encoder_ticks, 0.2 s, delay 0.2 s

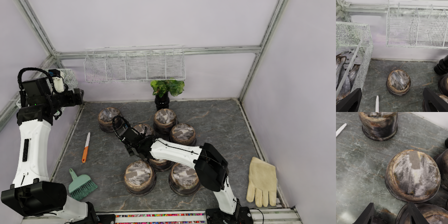R joints 59 115 95 -30 23 19, 324 118 148, 63 31 -71, 49 -87 6, 50. L joints 12 87 102 -42 11 5, 442 365 387, 89 -3 -46, -1 -100 3, 88. Camera -135 -46 893, 66 -1 -76, -5 -100 -2
2724,3357,3130,1702,2308,2269,50,2185,3034,3209,1569,2178,2103,88

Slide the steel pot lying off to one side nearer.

2724,3357,3130,1702,2308,2269,50,2138,3022,3097,1664,2085,2062,93
